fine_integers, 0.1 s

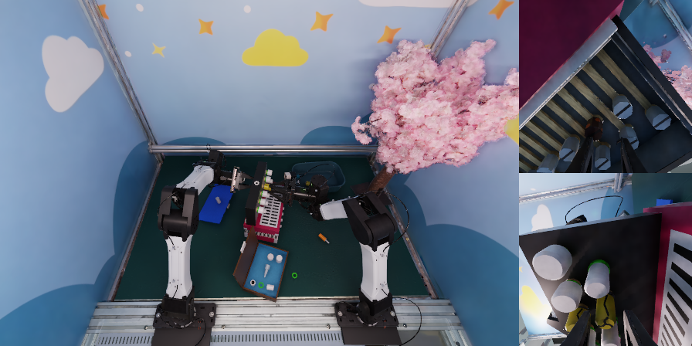R 412 4 163, 20 98 -1, -15 2 -99, 32. L 432 75 181, -8 -99 -14, 73 -16 67, 27. Camera -131 65 903, 65 -1 -76, -1 -100 1
41217,351,16342,-15571,2801,-431,3208,43175,7510,18094,16396,6455,-6758,2687

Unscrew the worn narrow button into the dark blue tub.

41221,341,16328,-15574,2809,-429,3129,42793,6710,16687,16451,6600,-7175,2618
